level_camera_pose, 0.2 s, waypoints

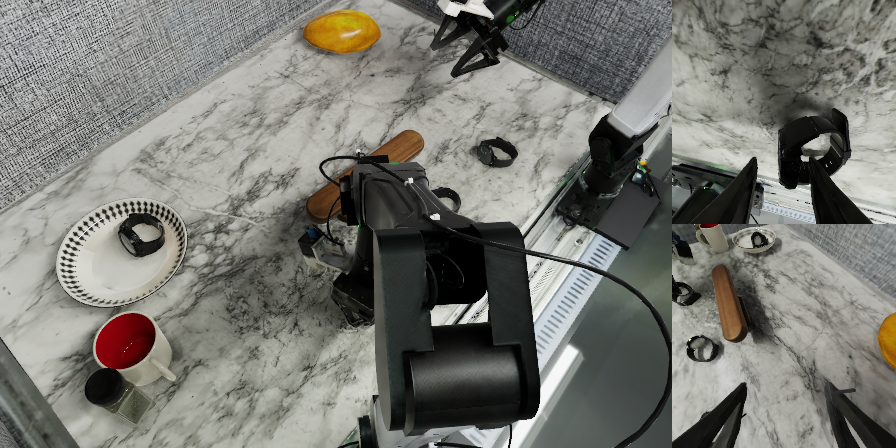R 199 540 730, -72 65 -24, -31 1 95, 77. L 40 648 294, -9 99 -13, 57 16 81, 49. Camera 693, 0 83 56, 100 0 0
R550635433428565476469501595077 L510662323491599487557516581049

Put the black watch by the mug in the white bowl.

R550635433428565476469500595076 L510663324492599487556515581050
